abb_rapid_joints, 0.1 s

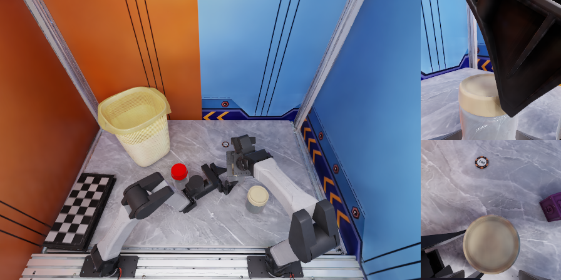R joints 22 85 68 -42 9 17, 320 -192 120, 53 4 -85, 5 -100 -1, 74. L joints -51 135 63 75 7 0, 350 -163 50, 53 -85 6, -85 -53 0, 70. Camera -126 -67 881, 64 0 -77, 0 -100 0
T_ROB_R: MoveAbsJ [22.2,85.4,68.2,-42.1,9.4,16.8], vmax, fine, tool0;
T_ROB_R: g_MoveTo 73.7;
T_ROB_L: MoveAbsJ [-51.0,134.6,63.0,75.2,6.8,-0.3], vmax, fine, tool0;
T_ROB_L: g_MoveTo 69.5;

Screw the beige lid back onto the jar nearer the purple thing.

T_ROB_R: MoveAbsJ [22.1,87.0,68.2,-42.0,9.3,16.6], vmax, fine, tool0;
T_ROB_R: g_MoveTo 73.9;
T_ROB_L: MoveAbsJ [-51.0,134.8,63.0,74.5,7.2,-0.2], vmax, fine, tool0;
T_ROB_L: g_MoveTo 59.8;
